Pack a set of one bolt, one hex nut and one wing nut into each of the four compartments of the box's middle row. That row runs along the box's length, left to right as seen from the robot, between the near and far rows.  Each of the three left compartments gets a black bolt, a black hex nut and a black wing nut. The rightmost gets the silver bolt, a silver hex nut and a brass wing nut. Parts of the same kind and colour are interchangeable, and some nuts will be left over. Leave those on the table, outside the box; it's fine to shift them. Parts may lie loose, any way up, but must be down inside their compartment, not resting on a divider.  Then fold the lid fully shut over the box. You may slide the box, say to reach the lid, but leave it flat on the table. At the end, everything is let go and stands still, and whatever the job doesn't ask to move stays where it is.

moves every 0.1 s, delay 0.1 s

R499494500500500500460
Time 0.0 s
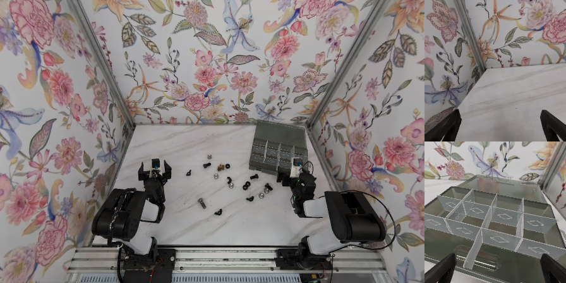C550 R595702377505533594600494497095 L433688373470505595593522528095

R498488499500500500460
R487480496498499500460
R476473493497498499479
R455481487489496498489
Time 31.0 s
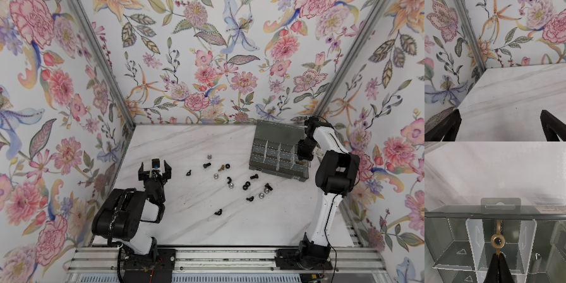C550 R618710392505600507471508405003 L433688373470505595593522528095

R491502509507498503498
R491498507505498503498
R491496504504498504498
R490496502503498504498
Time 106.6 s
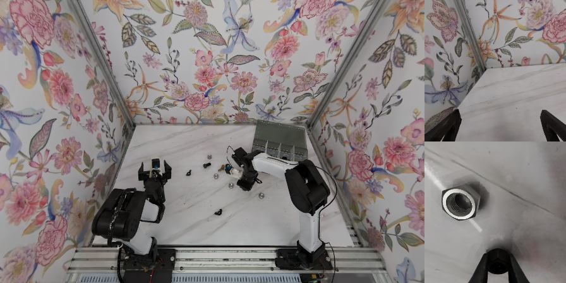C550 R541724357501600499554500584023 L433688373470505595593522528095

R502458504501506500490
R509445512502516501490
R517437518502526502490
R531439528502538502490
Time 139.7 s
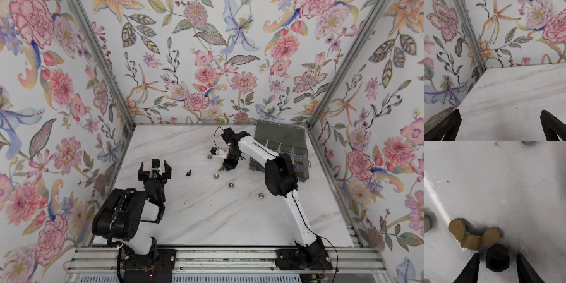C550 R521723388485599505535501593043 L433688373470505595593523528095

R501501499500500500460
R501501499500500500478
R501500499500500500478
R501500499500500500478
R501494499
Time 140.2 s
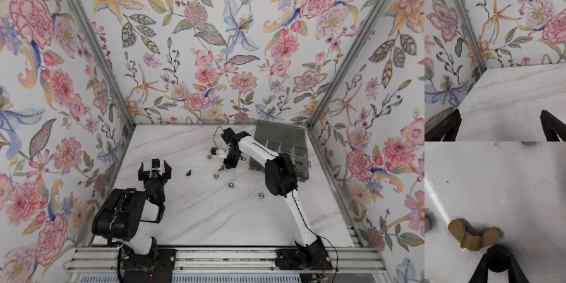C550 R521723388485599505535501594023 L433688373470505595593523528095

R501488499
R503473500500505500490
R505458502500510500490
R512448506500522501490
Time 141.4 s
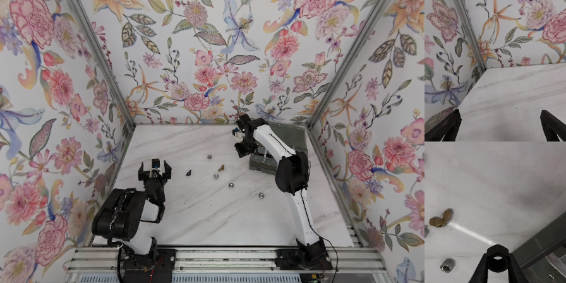C550 R540706397488599509591508540023 L433688373470505595593523528095

R552468522504554503490
R550471521505546502490
R547474521505540502490
R537487517504528500490
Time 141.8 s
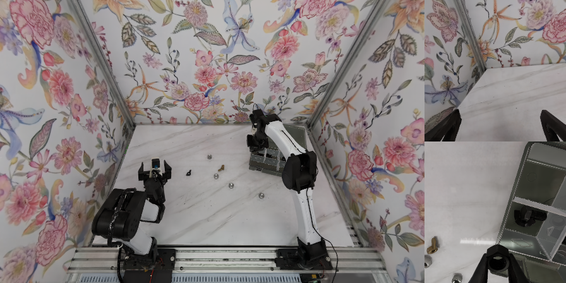C550 R555703403491599513599510493023 L433688373470505595593523528095

R528497514503518498490
R517511509501510497490
R510522507500506497490
R508531505499505496490
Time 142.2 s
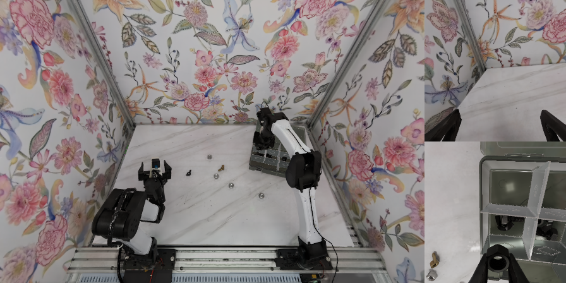C550 R562704405492599514597511477023 L433688373470505595593523528095

R508533506499504496490
R507524508501504497490
R507516509502503497490
R506505510503503497490
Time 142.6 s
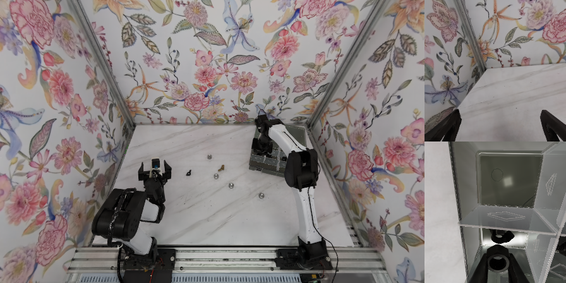C550 R562715404494599509597508476023 L433688373470505595593523528095

R507501508503503497490
R507500506502503497490
R507499506502503497490
R507498505502503497490
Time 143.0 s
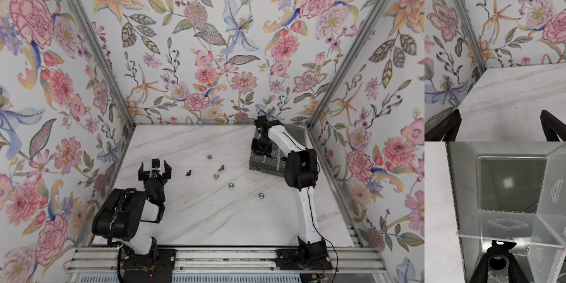C550 R562716404494599510597509476023 L433688373470505595593523528095

R507498505502503497490
R507498505502503497490
R505498505502502498490
R504498504
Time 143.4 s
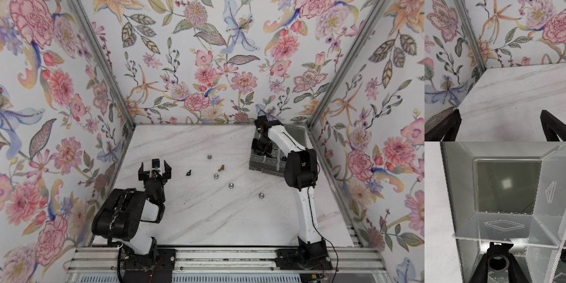C550 R563716405496599511596507475023 L433688373470505595593523528095

R502497504
R502497503
R500497502
R499498501
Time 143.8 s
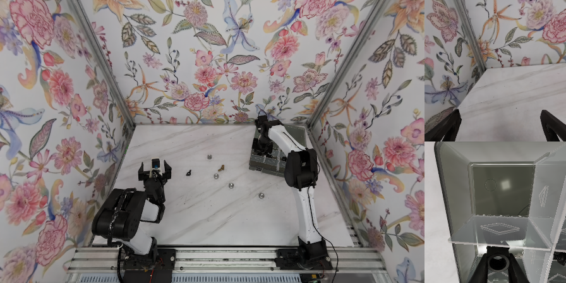C550 R564716405497599511596506474023 L433688373470505595593523528095

R499498501
R499498501
R499498501
hold
hold
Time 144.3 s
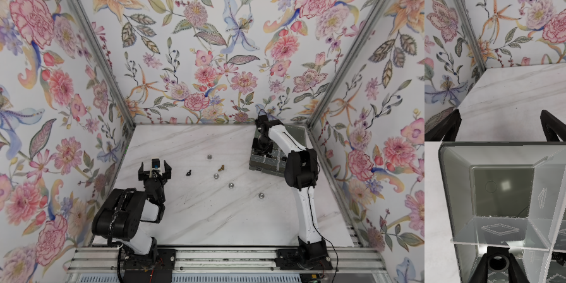C550 R564716406497599512596507474023 L433688373470505595593523528095

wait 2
R499500499499500500514
R499500499499500500509
R500500499499500500508
R500503497
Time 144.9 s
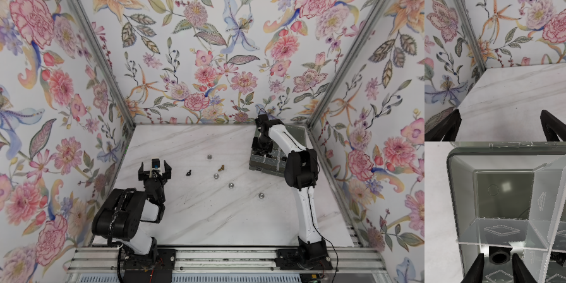C550 R564715407496599514596507474032 L433688373470505595593523528095

R500504496
R500504496
R500503496
R500497497
R500490497
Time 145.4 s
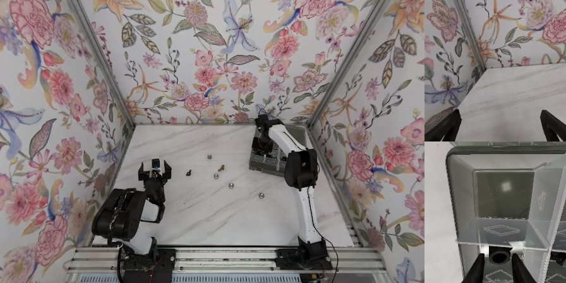C550 R564715406496599513596507474032 L433688373470505595593523528095

R500472499501500500492
R500456500502500500492
R510449499510501497500
R520452496515501493500
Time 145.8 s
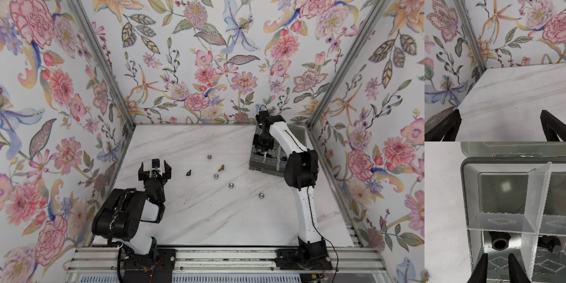C550 R564707407496599515596507474024 L433688373470505595593523528095

R542464490523502489500
R558460501535502487500
R565467513543502486500
R564474526548501486500
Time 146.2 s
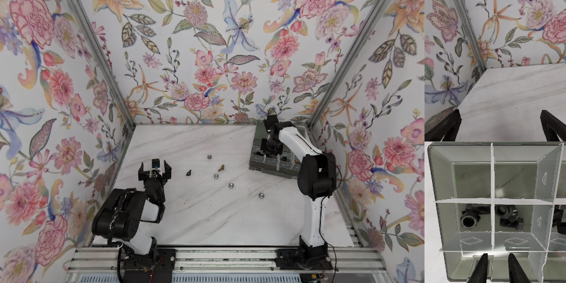C550 R576704397506597524596501472024 L433688373470505595593523528095

R544489532543500487500
R528498532536499489500
R513497534529498493500
R506495531523498495500
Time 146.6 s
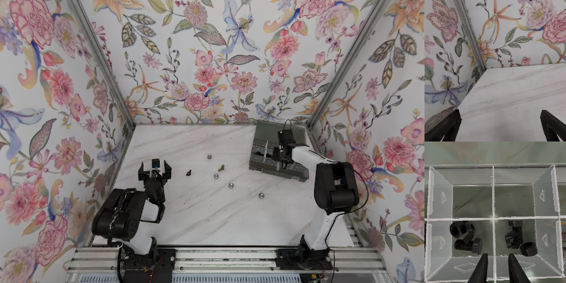C550 R591710397516586548596498471024 L433688373470505595593523528095

R502493525518499497500
R502496519513500497500
R502496513509500498500
R502494510507500498500
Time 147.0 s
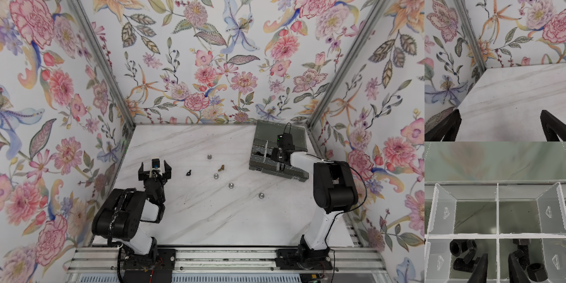C550 R591712401517580558596500472024 L433688373470505595593523528095

R502491509507499498500
R502491507506499498500
R502492506505500498500
R502492505505500498500
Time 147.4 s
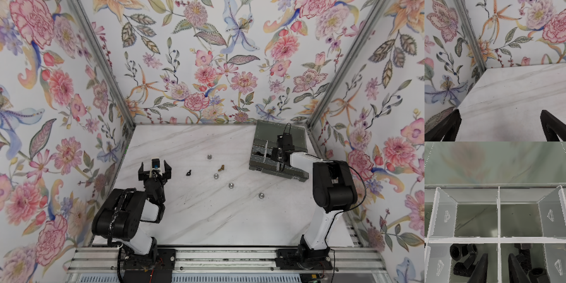C550 R591712403517578560596500472024 L433688373470505595593523528095

R502493505505500499500
R501494503504500499500
R500494503
R500494502
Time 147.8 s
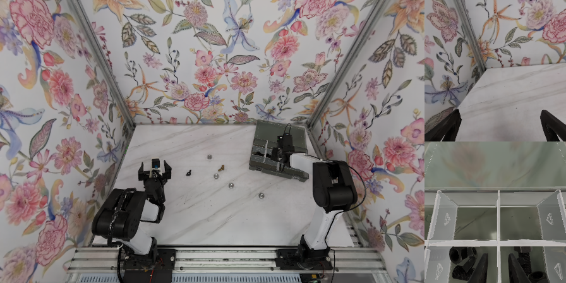C550 R592712403518576562596500472024 L433688373470505595593523528095

R500495501
R500495500
R499496500
R499496500
R500496500
R499497500
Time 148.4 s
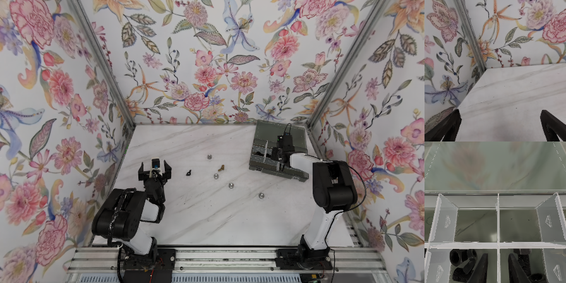C550 R592711404518575563596500472024 L433688373470505595593523528095

R499498500
hold
hold
hold
R500500499499500500476
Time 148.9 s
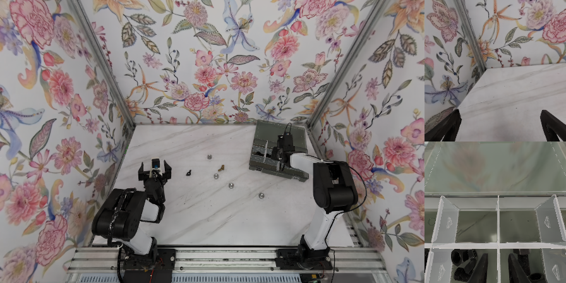C550 R592710404518575564596500472024 L433688373470505595593523528095

R500500499499500500476
R500500499499500500492
hold
hold
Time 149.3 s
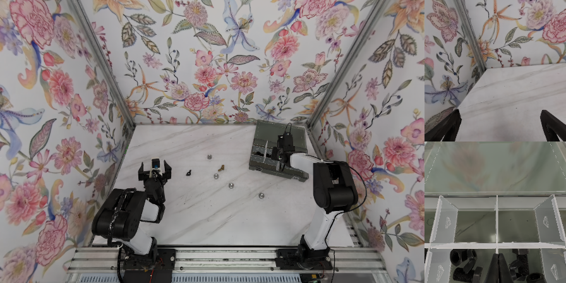C550 R592710404519575563596500472002 L433688373470505595593523528095

hold
R499500496
R499499493
R500498484
R501496475
R502496467
R502496466
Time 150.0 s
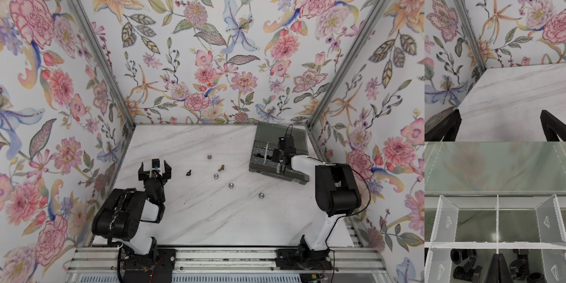C550 R592710399518576562596501472002 L433688373470505595593523528095

R501496469
R501495474
R500495481502499498499
R500496485503499498499
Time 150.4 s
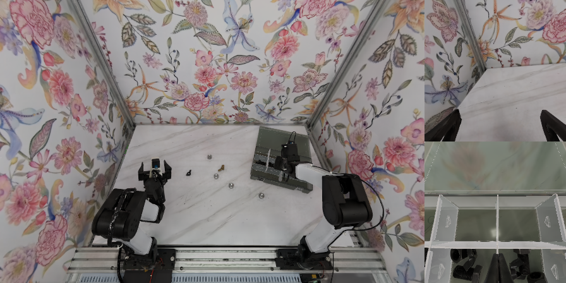C550 R593710388518577561596501471002 L433688373470505595593523528095

R500497489503499498499
R500497491503499498499
R500498493503499498499
R499498494503499498499
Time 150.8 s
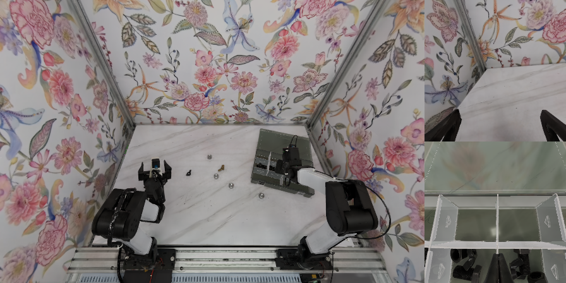C550 R593710383517578561596501471002 L433688373470505595593523528095

R499498496503499498499
R499499495503500498499
R500499495503500498499
R500499495503500498499
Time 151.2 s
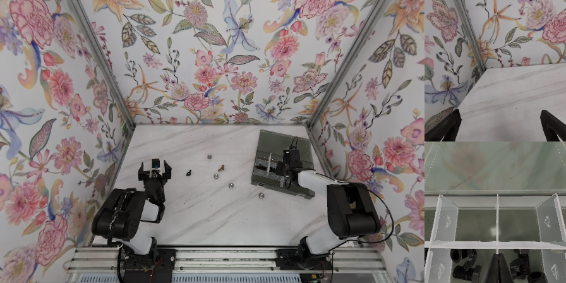C550 R593710381517577561596501472002 L433688373470505595593523528095

R500499498503500498499
R500499500502500498499
R500499501502500498499
R500499501502500498499
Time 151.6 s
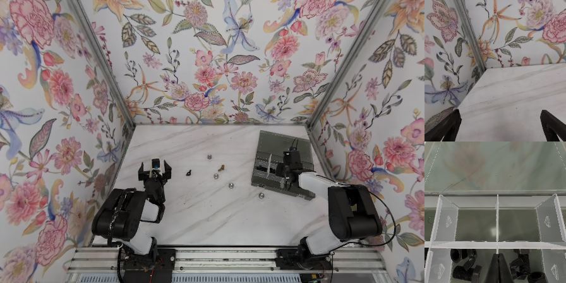C550 R593710380517577561596501472002 L433688373470505595593523528095

R500499501502500498521 L505500505500502498460
R500499501502500498521 L509500509500504496460
R500493501502500499515 L523498521499508491460
R501489501 L536497532498513486460
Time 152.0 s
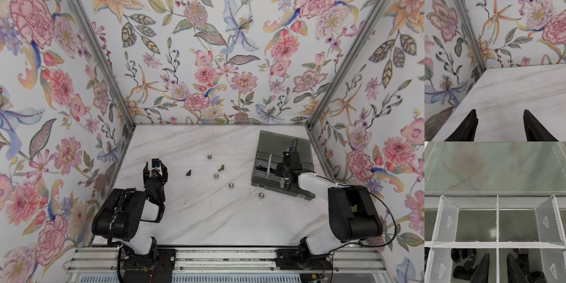C550 R593710380519576562596500472021 L434688374471505596594521528051

R500473503 L557491543495519479460
R499460504 L570489548492523474480
R496456515499499500506 L585494548487526470500
R493462522498499500506 L593500544482528467500
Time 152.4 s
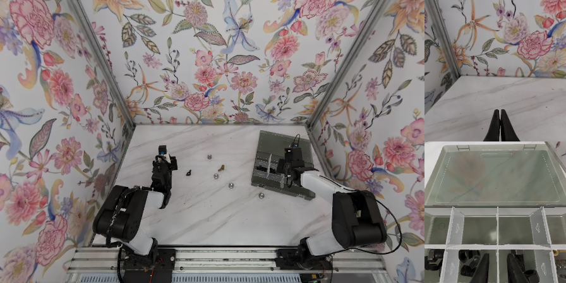C550 R593700382519573565596501471023 L450680389489506599599502510004

R488487535495499500500 L601516536476528466500
R484509546493500500500 L605527528471528465500
R481530559492500500500 L609532516467527466500
R479536566494500500500 L610531508465526466500
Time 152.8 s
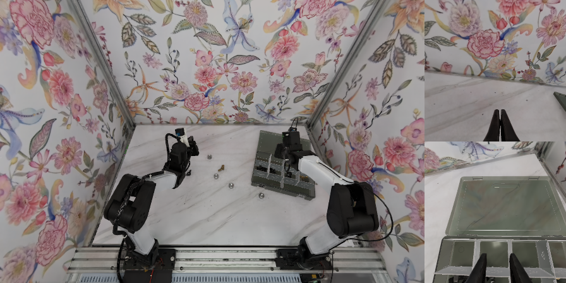C550 R589691396519571568596500473027 L482677402522519596594468484004

R479533573497501501500 L609529496463523467500
R479529576 L608529488460522469500
R479528577 L606533476457520472500
R479531574499502502500 L604535468454519474500
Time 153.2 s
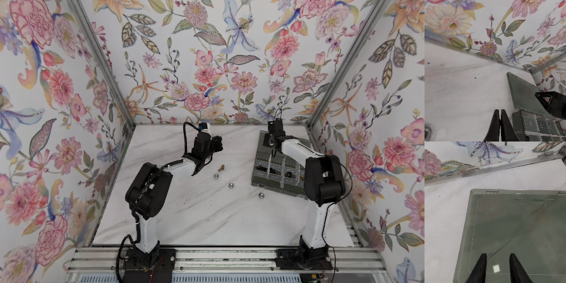C550 R581699421519572567596499474027 L517681404553533578572435479004

R482533563497502501500 L592537460455516479500
R485536551495502501500 L582538456456514482500
R491533532494502501500 L564539458460511487500
R495530518493501501500 L552538463465509490500
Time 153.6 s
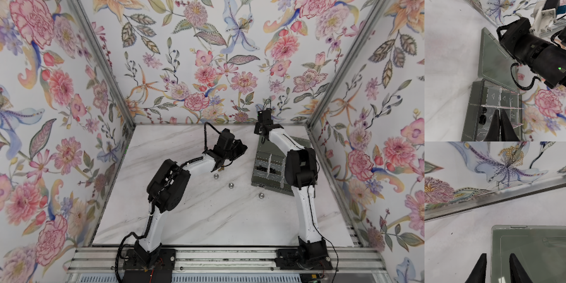C550 R575704445519568571596501473027 L548689393574544551553415497004

R499528503492501501500 L535532472473506494500
R501525498493501501500 L523526479480504496500
R501524495493501501500 L513516487488503498500
R501523496494501501500 L508508494493502499500
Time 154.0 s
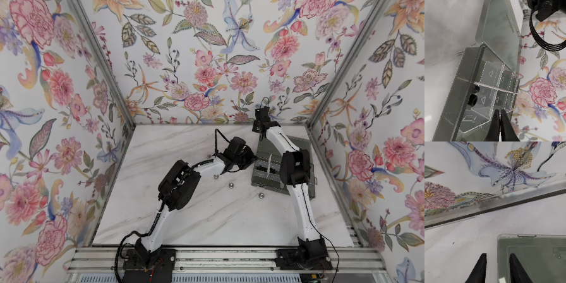C550 R574705449519569569596500473027 L559698385579550535548414515004

R501522497495501501500 L506504497496501499500
R500521498495501501500 L505504498497501499500
R500519498496501501500 L504506498497501500500
R500513498497501501500 L503506498
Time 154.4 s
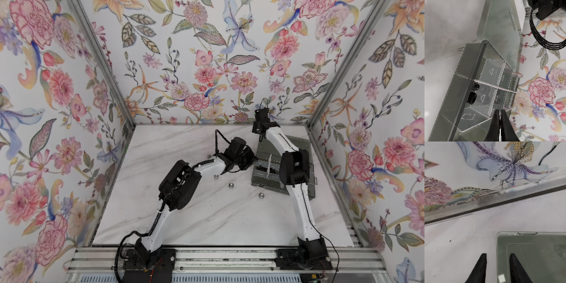C550 R574709448520571567596499472027 L559698384580550534547413518004

R500505498 L503505498
L501504498
L501502499
hold
